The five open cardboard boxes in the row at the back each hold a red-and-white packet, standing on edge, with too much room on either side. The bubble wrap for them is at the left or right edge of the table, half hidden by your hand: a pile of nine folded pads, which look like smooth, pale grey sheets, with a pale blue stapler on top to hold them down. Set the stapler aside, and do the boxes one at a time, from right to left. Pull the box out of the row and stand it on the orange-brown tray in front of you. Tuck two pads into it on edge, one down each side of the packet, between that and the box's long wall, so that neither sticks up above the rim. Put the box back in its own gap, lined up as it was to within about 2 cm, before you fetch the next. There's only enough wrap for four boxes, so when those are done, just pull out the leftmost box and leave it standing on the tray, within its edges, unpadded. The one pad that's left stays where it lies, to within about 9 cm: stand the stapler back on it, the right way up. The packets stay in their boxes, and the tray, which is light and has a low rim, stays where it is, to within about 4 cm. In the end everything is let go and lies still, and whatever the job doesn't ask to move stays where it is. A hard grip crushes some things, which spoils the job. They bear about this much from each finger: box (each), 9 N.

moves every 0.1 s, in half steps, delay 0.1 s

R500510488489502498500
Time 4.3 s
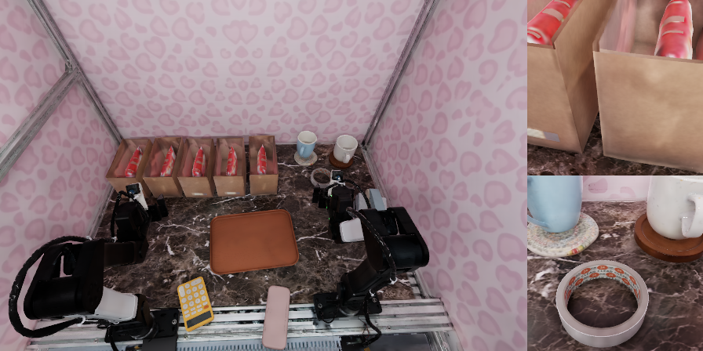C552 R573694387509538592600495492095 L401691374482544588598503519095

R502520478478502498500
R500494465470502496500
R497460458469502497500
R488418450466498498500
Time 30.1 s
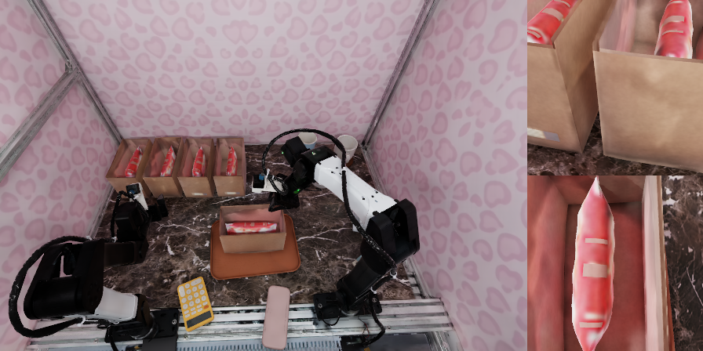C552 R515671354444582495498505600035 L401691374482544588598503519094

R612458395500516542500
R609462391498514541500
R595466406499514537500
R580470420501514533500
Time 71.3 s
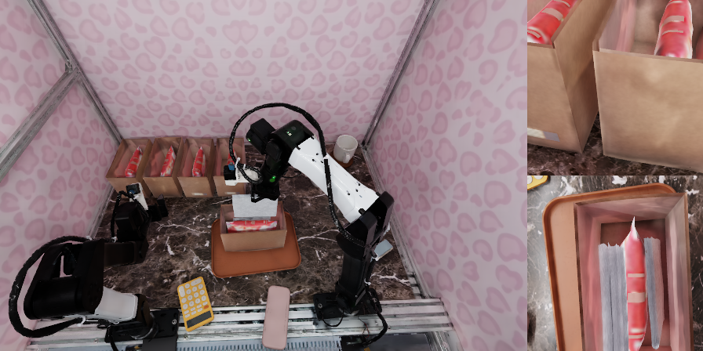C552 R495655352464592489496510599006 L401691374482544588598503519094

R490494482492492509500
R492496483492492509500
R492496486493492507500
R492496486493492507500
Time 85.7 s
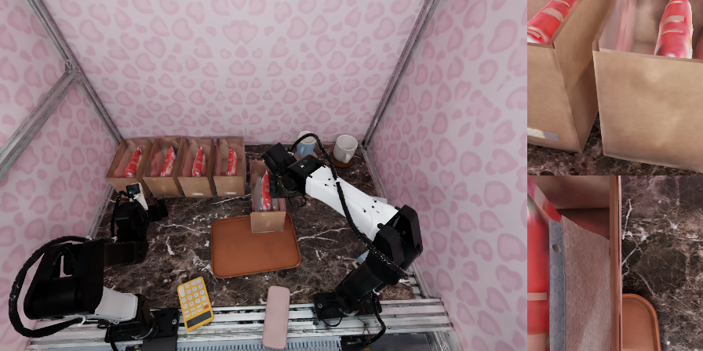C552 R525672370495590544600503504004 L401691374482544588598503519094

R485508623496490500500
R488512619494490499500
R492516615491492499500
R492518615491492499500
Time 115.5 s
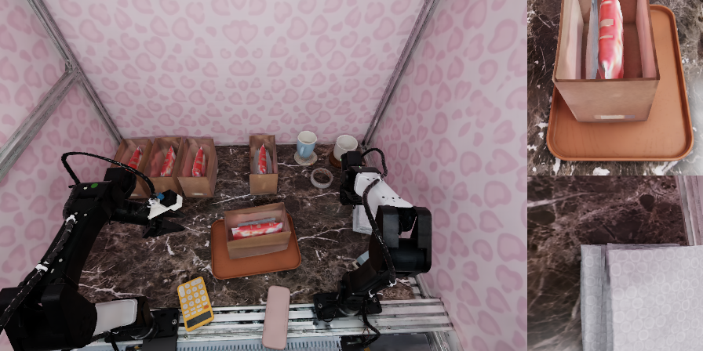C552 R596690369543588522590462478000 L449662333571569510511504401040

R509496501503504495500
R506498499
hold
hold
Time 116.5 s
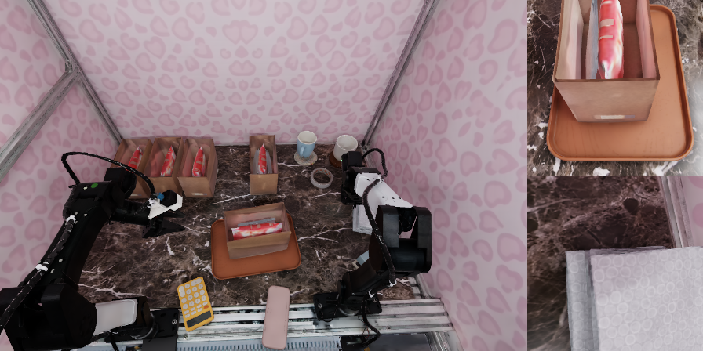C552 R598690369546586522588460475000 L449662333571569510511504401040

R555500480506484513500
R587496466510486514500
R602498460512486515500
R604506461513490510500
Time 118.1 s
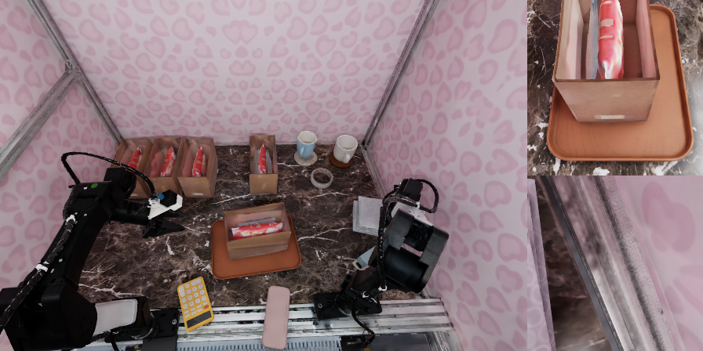C552 R627702351539590522590469468000 L449662333571569510511504401040

R496502507
R498502503
hold
hold
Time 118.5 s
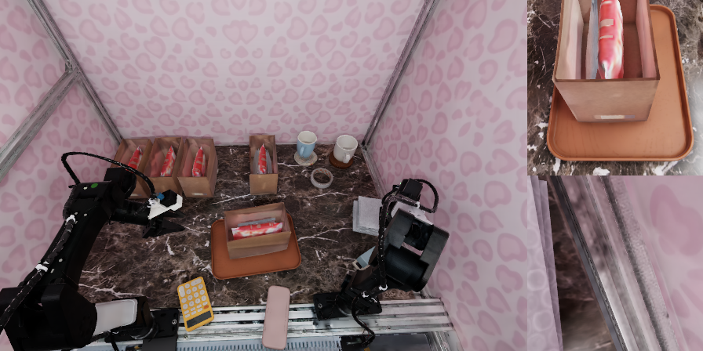C552 R627702351538590523590470469000 L449662333571569510511504401040

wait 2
R492496514503496499500
R483494527504490498500
R471492539505484496500
R466490545508482495500
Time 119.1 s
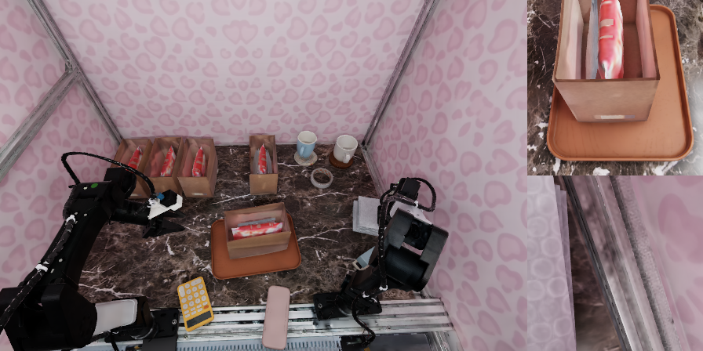C552 R624702355537589526591470473000 L449662333571569510511504401040

R462490542507482497500
R462492538507484497500
R466496528503486499500
R467498519500488500500
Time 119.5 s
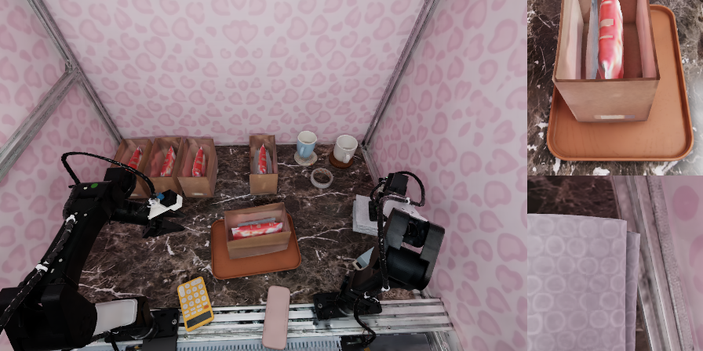C552 R618701362535588532593469482000 L449662333571569510511504401040

R481488500494496501500
R491478485490504501500
R485454479489516495500
R474430482491524488500
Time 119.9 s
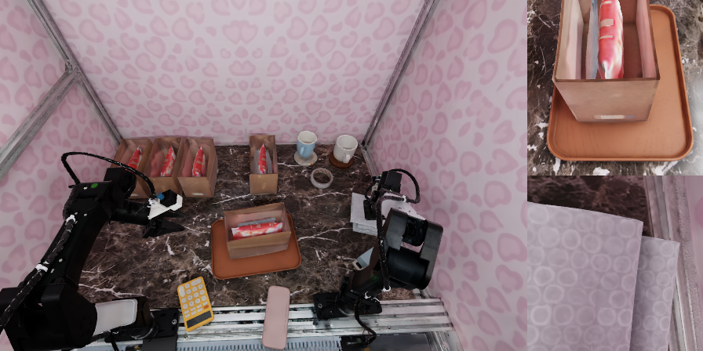C552 R615701362533590530594470486000 L449662333571569510511504401040

R440430498495526481500
R419440506498526477500
R423464511498518485500
R444478510498512492500
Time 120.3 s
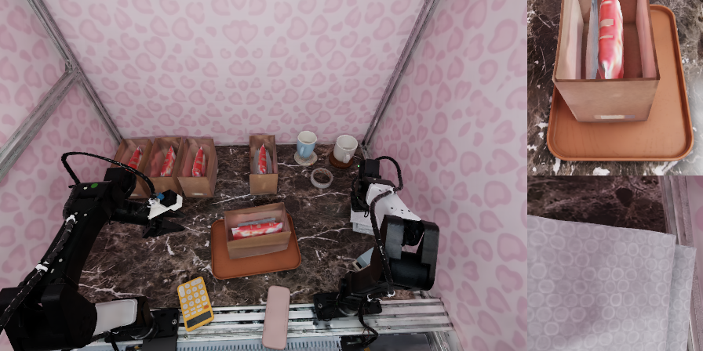C552 R598691367540587528592462486000 L449662333571569510511504401040

R483488501499512494500
R503488495499512494500
R509488494500510496500
R510486495500508496500
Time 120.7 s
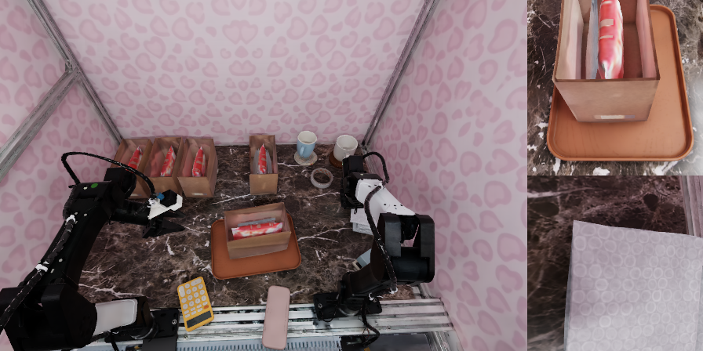C552 R595691367541587526591462484000 L449662333571569510511504401040

R509486496500508496500
R509486496500508496500
R508488498502506497500
R506494499
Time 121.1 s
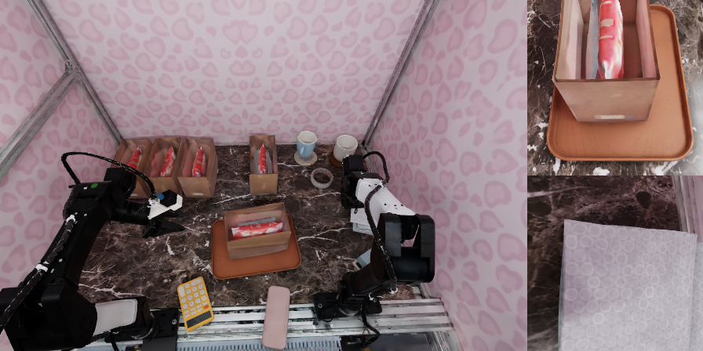C552 R596690367543587525590461481000 L449662333571569510511504401040

R504498498
hold
hold
hold
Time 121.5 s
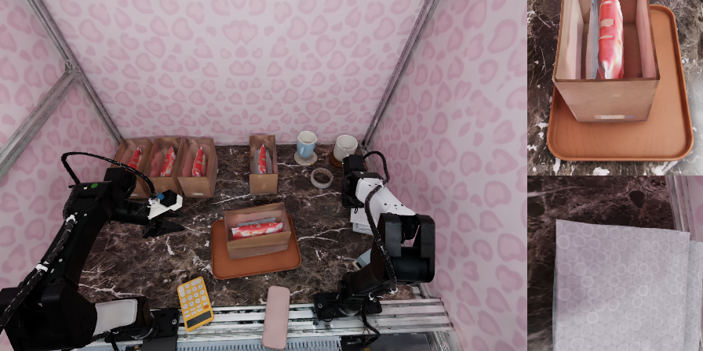C552 R597690366544586525590460480000 L449662333571569510511504401040

R511494497499506486540
R520488494497514470540
R515488495493518446539
R508490498487520429515
R495500509485516418508
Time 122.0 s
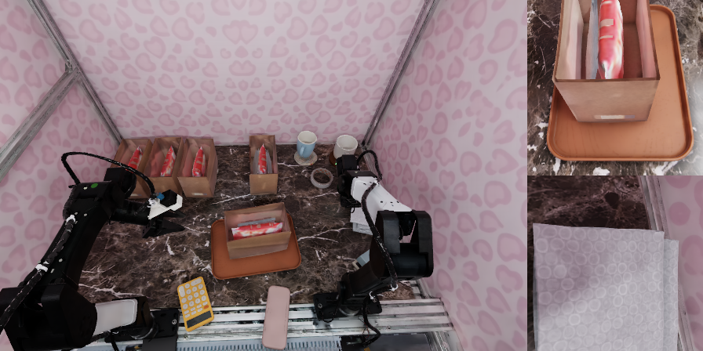C552 R597688366558579521581446478049 L449662333571569510511504401040

R488502516485512413500
R488522519489508430500
R491540515492506448500
R501546506495504466500
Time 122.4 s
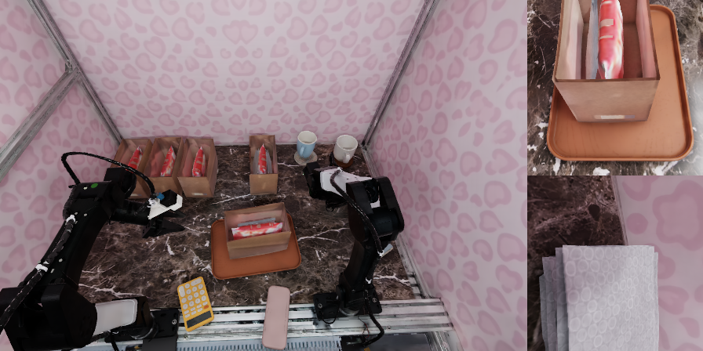C552 R590693372584553513555418483053 L449662333571569510511504401040

R505544503495500478500
R516526501498498487500
R525514501500496493500
R543508491497496493500
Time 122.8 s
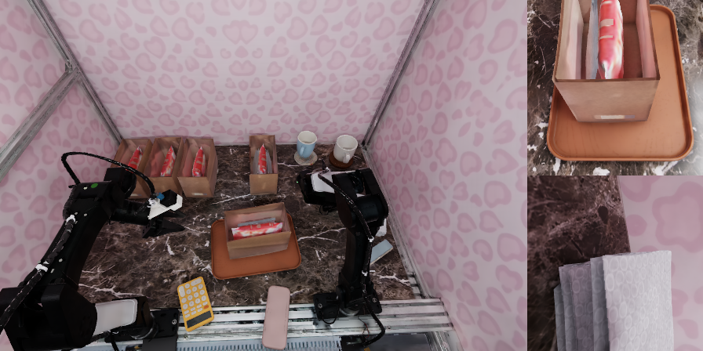C552 R590698373587548513549415483053 L449662333571569510511504401040

R557502484494496494500
R559492477494498494500
R552488476494498494500
R533476478491498495500
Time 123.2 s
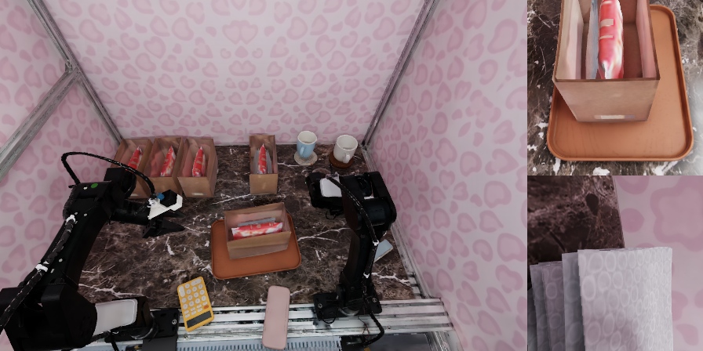C552 R598699370587547511549414485053 L449662333571569510511504401040

R521466478489500495500
R512456484491500495500
R510450487493500496500
R510458492496500495460
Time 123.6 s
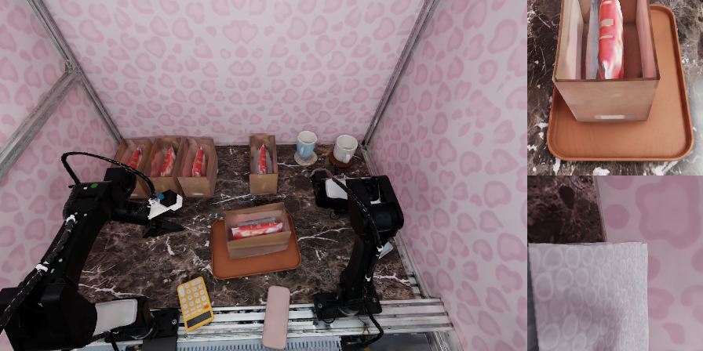C552 R599695368587547511548414486053 L449662333571569510511504401040

R509466494498500496460
R508476491493500496471
R509480489491500495491
R509470485489500495500
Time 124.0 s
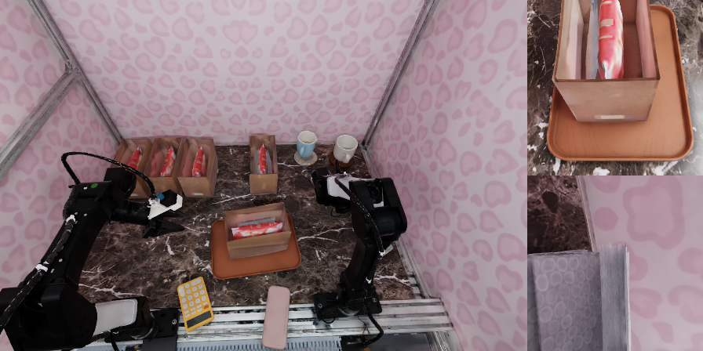C552 R599692369587547511548414486007 L449662333571569510511504401040

R510460480486500496500
R503436480481496500500
R496420479478492505500
R461418471467470519506
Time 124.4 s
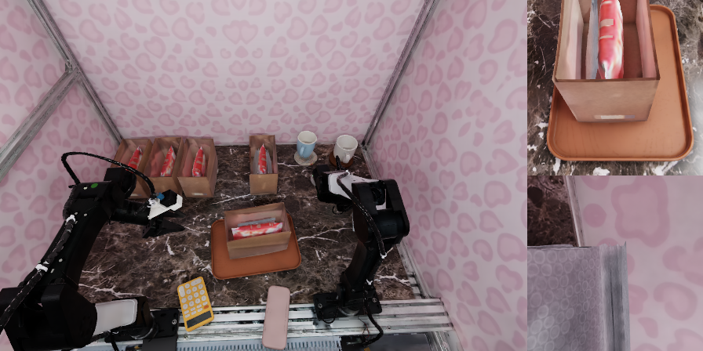C552 R599686368587547510548413489006 L449662333571569510511504401040

R429426459455450535500
R396436448446430546500
R379442444441420553500
R373448438440416555500
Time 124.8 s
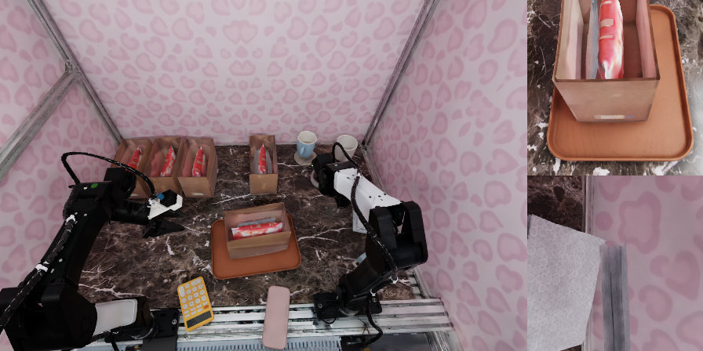C552 R590671366575562523561422511006 L449662333571569510511504401040

R371452435439416554500
R368452433441414553500
R363452432443414554500
R357458431448414555500
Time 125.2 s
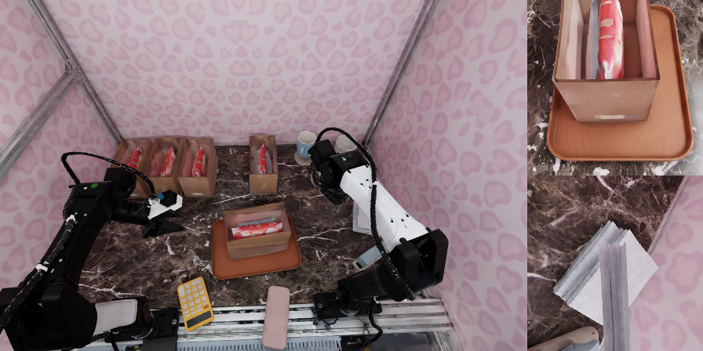C552 R568659363539586533565449556006 L449662333571569510511504401040

R348460430451414557500
R338474431452414555500
R332484434452414555500
R326496432453416553500
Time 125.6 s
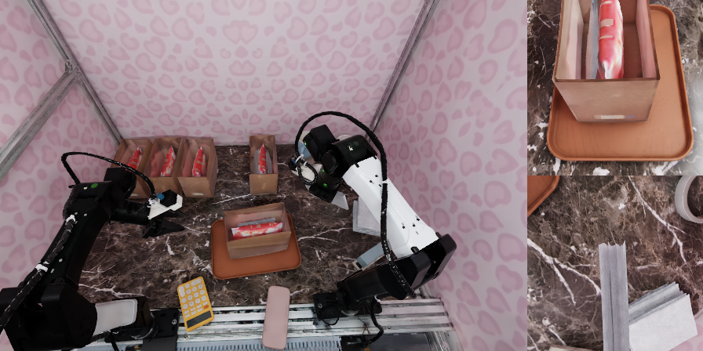C552 R545652358503597526546476585006 L449662333571569510511504401040

R324500431456418553500
R325500430457418551500
R329498430457420551500
R350498438461430544500
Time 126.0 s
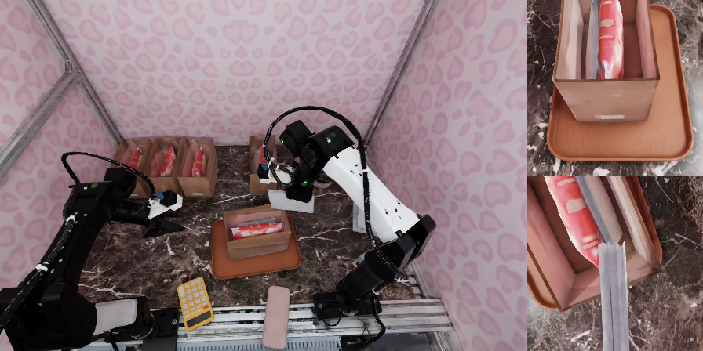C552 R520653353478597507517497598006 L449662333571569510511504401040

R372500445467440538500
R410500459474458526500
R439502469482470517500
R466500479486482510500
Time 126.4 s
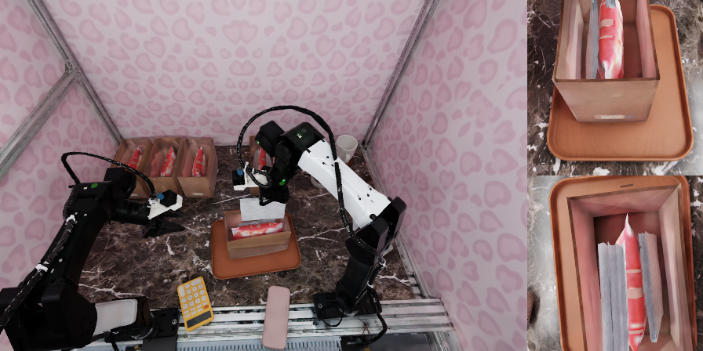C552 R500654348464592487490510599006 L449662333571569510511504401040

R479500480489488507500
R487502480489490507500
R488502481490492505500
R488504481490492505500
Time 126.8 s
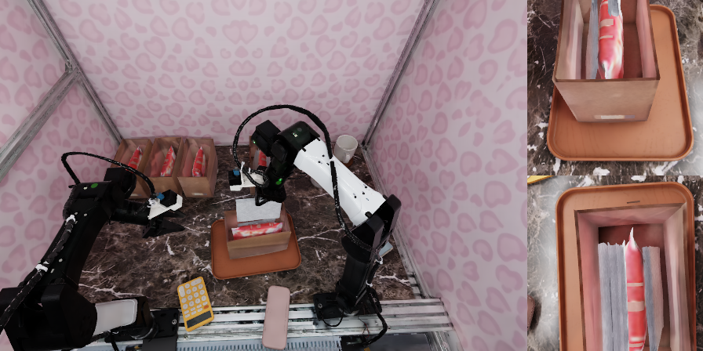C552 R499654348463592486488510599006 L449662333571569510511504401040

R490504482490492505500
R491504485491492504500
R495506490492496502500
R497506493
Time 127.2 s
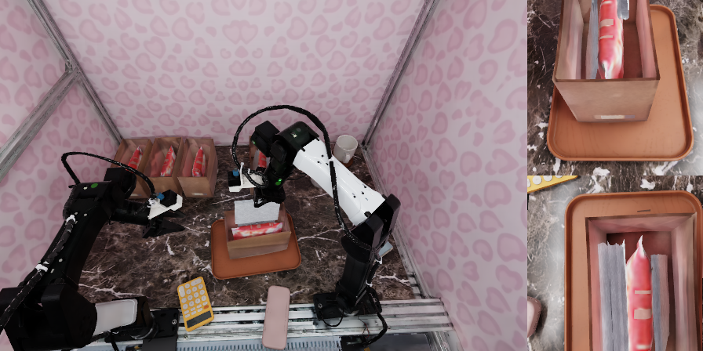C552 R497654346462591482484513598006 L449662333571569510511504401040

R499502497
hold
hold
hold
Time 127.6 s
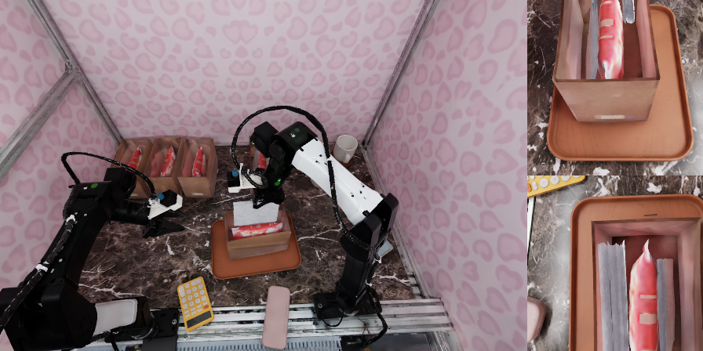C552 R497654346461590480484514598006 L449662333571569510511504401040

hold
R495512509505500503500
R486520515510500506500
R485542517513500510500
R482548517516500512500
R487554513516500512500
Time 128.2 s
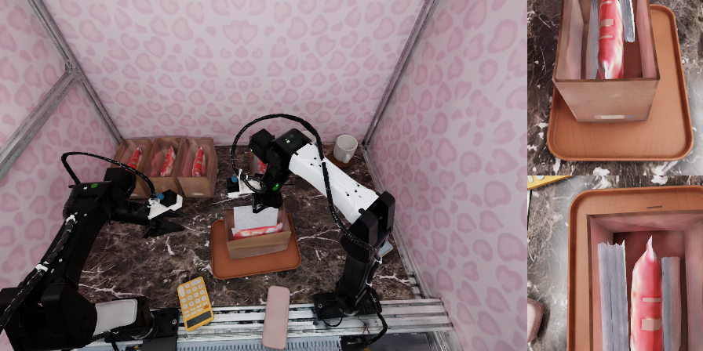C552 R497663346464591478484517597006 L449662333571569510511504401040

R485554517517502515500
R486556515515502514500
R486554515515502514500
R485546517515502514500
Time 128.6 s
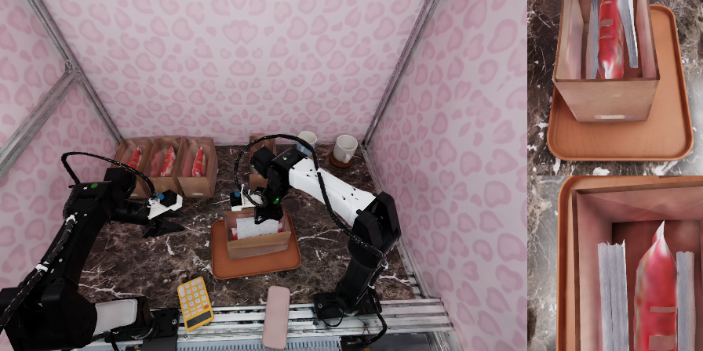C552 R498678344464591478484517597006 L449662333571569510511504401040

R484542514513502513500
R485538512513502513500
R488538509513502510500
R493530503509502508500
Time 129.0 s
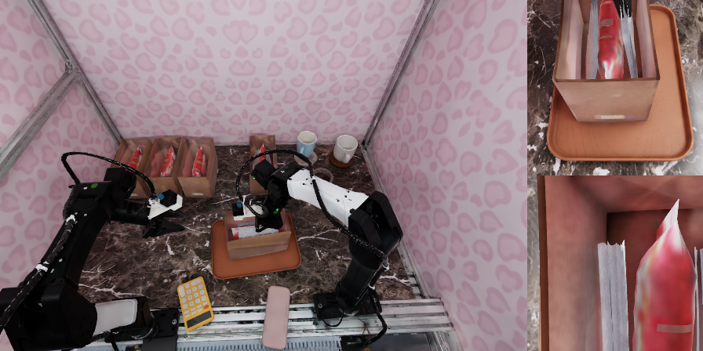C552 R498690343464591478483517597006 L449662333571569510511504401040

R497520501506502506500
R495502504506504506500
R492490509507504507500
R491484511507504507500
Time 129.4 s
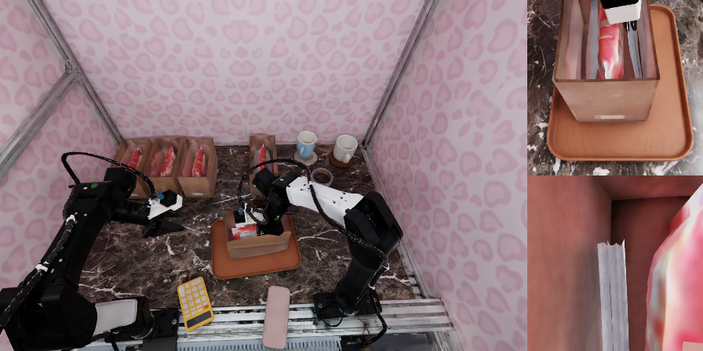C552 R499694341465591477483518597006 L449662333571569510511504401040

R492484509507504507500
R493484507506504506500
R493484507506502506500
R494484506506502506500
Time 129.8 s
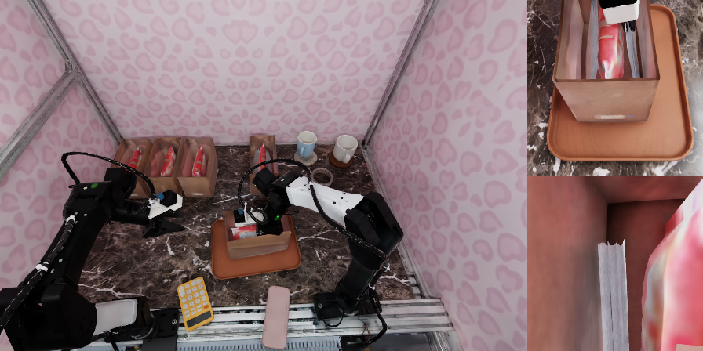C552 R499694342464591479483516597006 L449662333571569510511504401040

R497490505
R498494503
hold
hold
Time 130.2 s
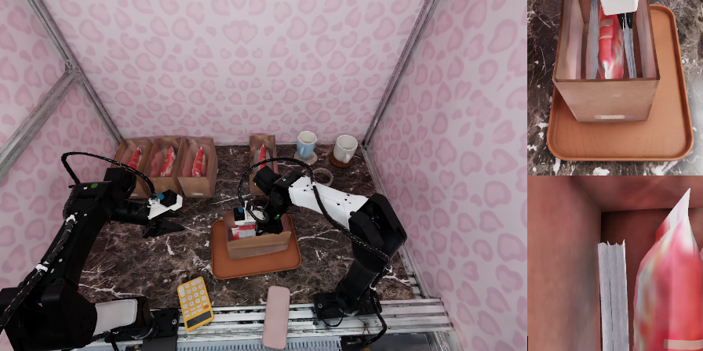C552 R498692343461590481484513598006 L449662333571569510511504401040

hold
R500502500498500499514
R500502500498500499508
hold
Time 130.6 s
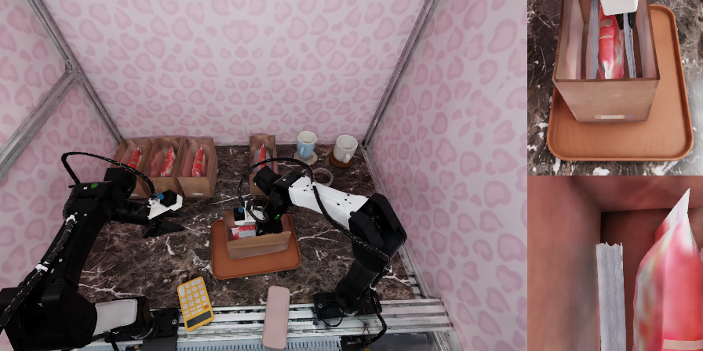C552 R498692343461590481484513598016 L449662333571569510511504401040

hold
hold
hold
hold
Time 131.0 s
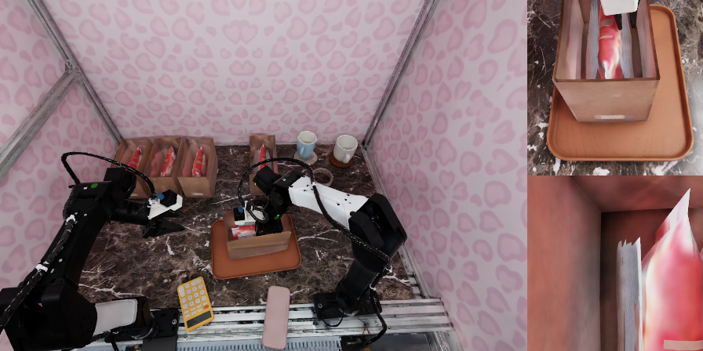C552 R498692343461590481484514598014 L449662333571569510511504401040

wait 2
R506490494494500494500
R510478487490500489500
R511444490493502489500
R514416492496504488500
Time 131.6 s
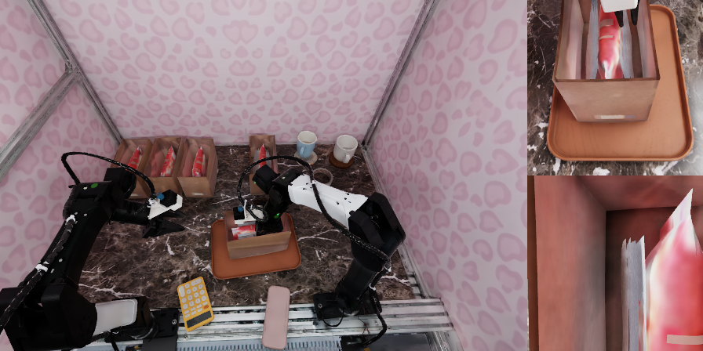C552 R498688342463591479484517597014 L449662333571569510511504401040

R545410514505526484485
R580416535513548480485
R631444550518574474500 L502508515495492511500
R663458570527590472500 L503514533493484524500
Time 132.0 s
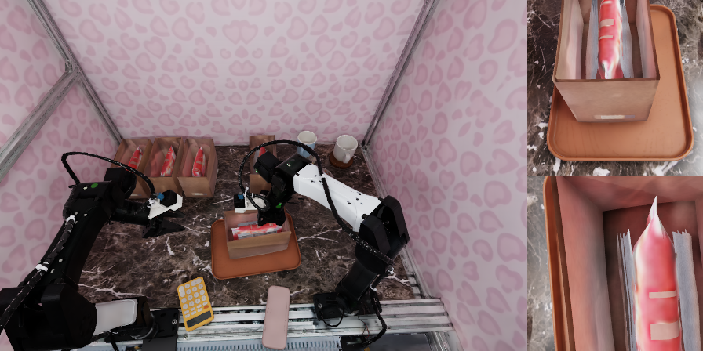C552 R503677345465592485497515599000 L449662333571570510511503401040

R679474572529598468500 L529512553491478541500
R684488567525600466500 L549504570491474553500
R681500569525602466500 L568496577491480556500
R681506572529606468500 L574496578492482554500
